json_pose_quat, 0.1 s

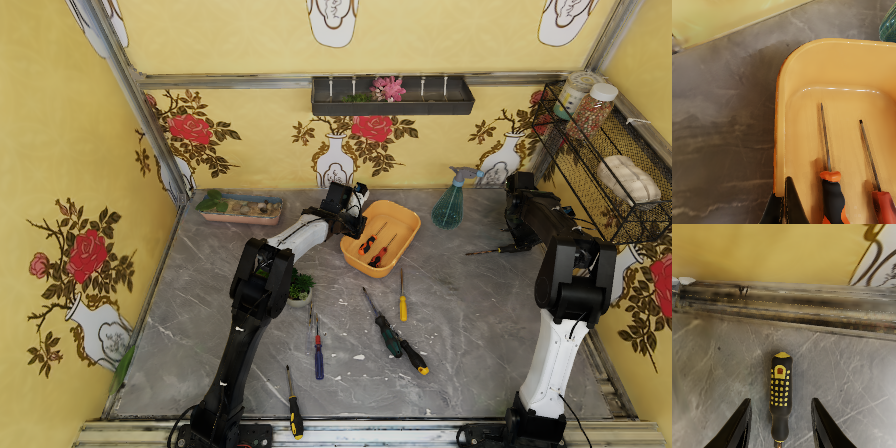R 482 -461 82, 23 -51 -83, -97 -14 -18, 43. L 559 0 54, 52 -47 -71, -58 -81 12, 3. Camera -124 54 882, 64 1 -77, 0 -100 -2
{"right": {"position": [0.482, -0.461, 0.082], "rotation": [0.115, 0.707, -0.644, 0.270], "gripper": 0.043}, "left": {"position": [0.559, 0.000, 0.054], "rotation": [0.166, 0.888, -0.260, 0.341], "gripper": 0.003}}

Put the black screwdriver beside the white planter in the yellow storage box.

{"right": {"position": [0.483, -0.461, 0.084], "rotation": [0.116, 0.706, -0.644, 0.272], "gripper": 0.042}, "left": {"gripper": 0.000}}
